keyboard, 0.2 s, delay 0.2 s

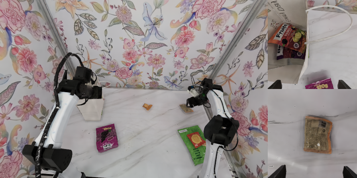R 434 721 532, -10 96 27, 95 1 31, 80. L -235 533 467, -1 82 57, 100 -1 3, 79. Camera 834, 0 72 69, 100 0 0

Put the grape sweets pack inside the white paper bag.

L> d6 f19 s17 k2 q2
